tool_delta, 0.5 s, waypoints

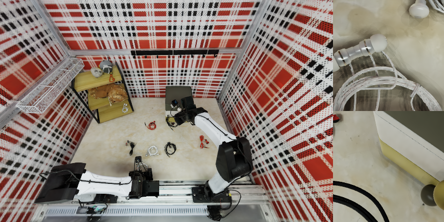R 64 633 459, -36 81 47, 81 1 59, 6. L -151 764 164, -8 79 60, 99 -1 14, 68. Camera 794, -1 77 64, 100 1 0

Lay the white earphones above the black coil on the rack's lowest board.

R603549398477531522494 L594435530511523490459
